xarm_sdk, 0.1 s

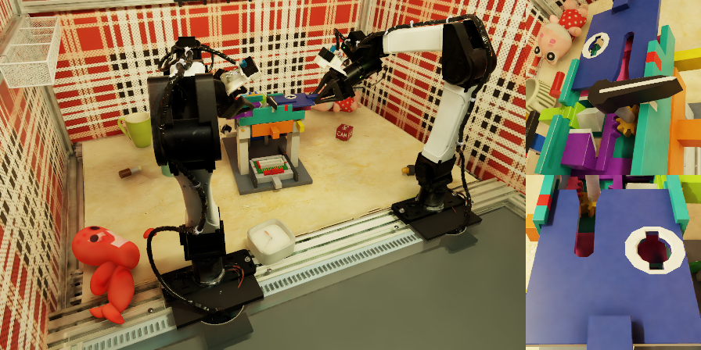R 313 -122 229, 12 86 -50, 99 -14 0, 18. L 292 101 272, 29 -86 -42, -86 -4 -51, 51. Camera -517 394 640, 75 -32 -58, -39 -92 0
right.set_servo_cartesian([312.8, -121.7, 228.6, -179.9, -60.2, 82.0])
right.set_gripper_position(164)
left.set_servo_cartesian([292.2, 101.4, 271.9, -129.5, -48.5, -129.8])
left.set_gripper_position(470)

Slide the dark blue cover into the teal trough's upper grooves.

right.set_servo_cartesian([314.1, -113.9, 228.6, -179.7, -60.4, 81.5])
right.set_gripper_position(0)
left.set_servo_cartesian([291.9, 101.4, 272.1, -129.4, -48.6, -129.9])
left.set_gripper_position(463)
